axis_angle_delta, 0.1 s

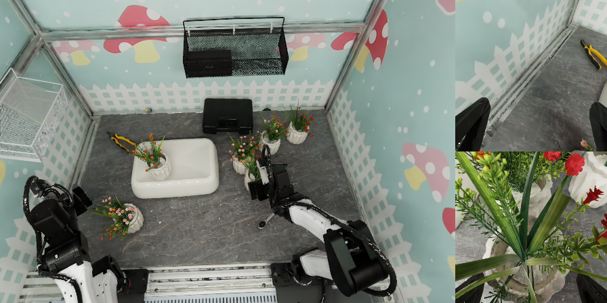R 319 -198 79, 70 23 -67, 32 -95 1, 91. L 211 436 232, 77 52 -37, 56 -83 0, 91. Camera -133 -45 957, 56 -3 -83, -4 -100 1

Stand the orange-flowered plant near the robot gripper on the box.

right position: 2.0 1.0 0.8; rotation: 0.36 -0.93 0.00 3.8; gripper: 9.2
left position: 0.0 0.0 0.0; rotation: 0.46 -0.85 -0.26 0.1; gripper: 9.2
